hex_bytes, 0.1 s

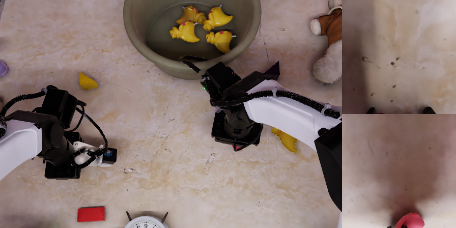R 115 830 281, 2 100 -1, 97 -2 -22, 9. L -264 836 224, 0 100 -2, 0 -2 -100, 44. Camera 850, -4 92 39, 100 4 0

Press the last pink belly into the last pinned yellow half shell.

8068047F7800800800FFF8008008008008008008A4
